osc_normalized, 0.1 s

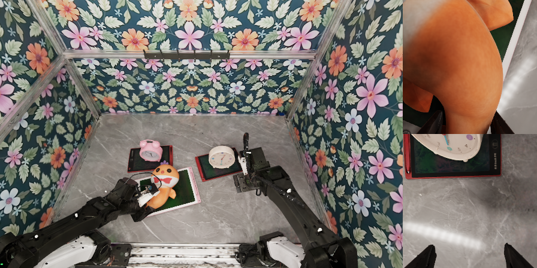R 243 -238 134, 39 11 -91, 26 -97 0, 72. L 178 160 40, 33 -43 -84, -80 -60 -1, 51. Camera -131 -67 898, 63 1 -78, 1 -100 0

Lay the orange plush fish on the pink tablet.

[0.000, 0.000, 0.000, 0.000, 0.000, 0.000, -0.56, 0.002, 0.003, -0.001, 0.000, 0.000, 0.000, -0.56]
